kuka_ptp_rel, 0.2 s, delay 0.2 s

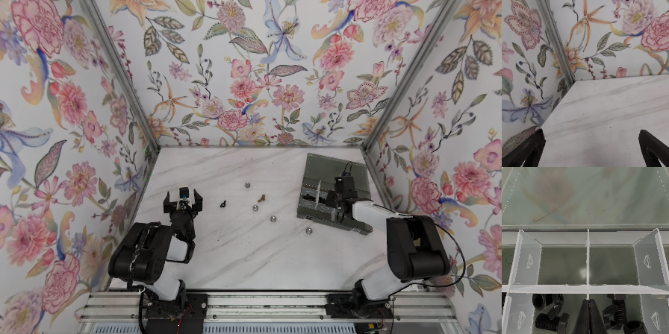R joints 6 92 46 -5 14 17, 390 -306 63, 61 -18 -77, -29 -96 -1, 2. L joints -7 91 11 77 -23 12, 361 329 143, 96 29 -5, 27 -94 -23, 95. Camera -126 57 890, 64 0 -77, 0 -100 0

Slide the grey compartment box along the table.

R: PTP_REL {A1 0.05, A2 0.10, A3 0.27, A4 -0.38, A5 -0.02, A6 0.01}
R: GRIP(0.0)
